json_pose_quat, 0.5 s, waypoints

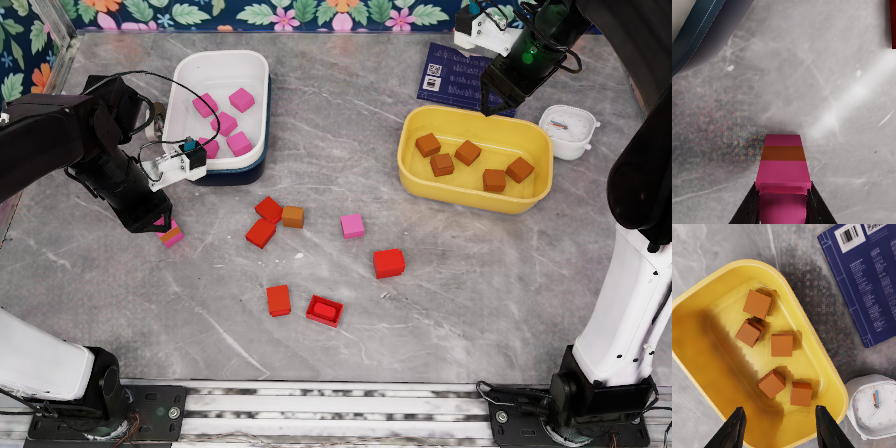R 421 -235 159, 15 17 -97, 72 -69 -1, 49. L 270 275 58, 6 -10 -99, -77 -64 1, 31. Camera -90 -6 701, 48 1 -88, 1 -100 -1
{"right": {"position": [0.421, -0.235, 0.159], "rotation": [0.050, -0.913, -0.391, -0.102], "gripper": 0.049}, "left": {"position": [0.270, 0.275, 0.058], "rotation": [0.031, 0.904, -0.424, 0.049], "gripper": 0.031}}

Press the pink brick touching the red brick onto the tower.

{"right": {"position": [0.378, -0.114, 0.127], "rotation": [0.097, -0.848, -0.497, -0.153], "gripper": 0.050}, "left": {"position": [0.248, 0.279, 0.038], "rotation": [0.043, 0.905, -0.423, -0.002], "gripper": 0.025}}
